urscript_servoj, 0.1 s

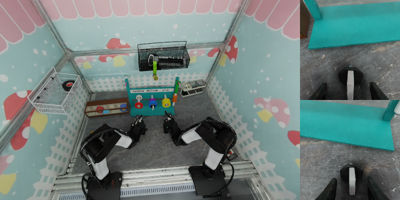R joints 40 102 29 35 24 19, 341 -117 30, 81 13 -57, 16 -99 0, 45. L joints -43 106 33 33 -28 -20, 345 97 26, 82 -11 -57, -14 -99 -1, 62. Camera -96 34 852, 64 -3 -77, -7 -100 -1
servoj([0.6907, 1.7886, 0.5127, 0.6055, 0.4114, 0.3267]) # right
rq_move(132) # right
servoj([-0.7547, 1.8441, 0.5840, 0.5774, -0.4853, -0.3429]) # left
rq_move(86) # left

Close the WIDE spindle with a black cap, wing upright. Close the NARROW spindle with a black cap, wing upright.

servoj([0.6807, 1.7886, 0.5052, 0.6274, 0.3948, 0.3105]) # right
rq_move(130) # right
servoj([-0.7477, 1.8413, 0.5855, 0.5911, -0.4640, -0.3231]) # left
